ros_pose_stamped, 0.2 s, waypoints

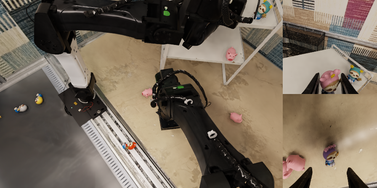R 183 21 56, 11 6 -99, -52 -85 -11, 61. L 416 97 404, 98 17 -7, 18 -97 18, 33. Camera -22 -80 700, 27 33 -91, 78 -63 0
right_pose: {position: {x: 0.1828, y: 0.0212, z: 0.0564}, orientation: {x: -0.961, y: 0.270, z: -0.043, w: 0.043}}
right_gripper: {position: 0.0614}
left_pose: {position: {x: 0.4163, y: 0.0968, z: 0.4042}, orientation: {x: 0.719, y: 0.129, z: 0.683, w: 0.005}}
left_gripper: {position: 0.0331}

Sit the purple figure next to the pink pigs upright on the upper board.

right_pose: {position: {x: 0.1903, y: 0.0198, z: 0.0444}, orientation: {x: -0.957, y: 0.286, z: -0.040, w: 0.028}}
right_gripper: {position: 0.0629}
left_pose: {position: {x: 0.4308, y: 0.0834, z: 0.3799}, orientation: {x: 0.733, y: 0.120, z: 0.670, w: -0.008}}
left_gripper: {position: 0.0291}
